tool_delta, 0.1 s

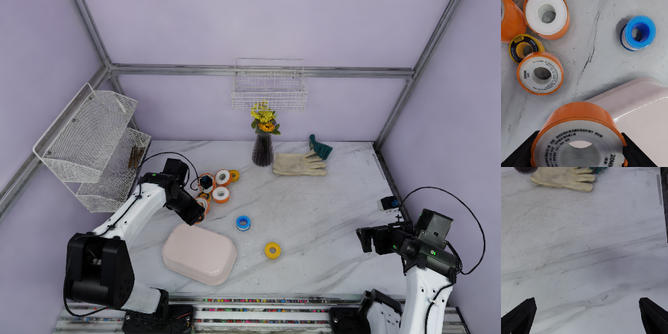R 373 689 342, -11 71 69, 99 0 16, 95. L -187 750 436, 23 95 21, 72 -2 -69, 67. Camera 880, 0 76 65, 100 0 0

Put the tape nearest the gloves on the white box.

R500500500500500500501 L435524478504489492489
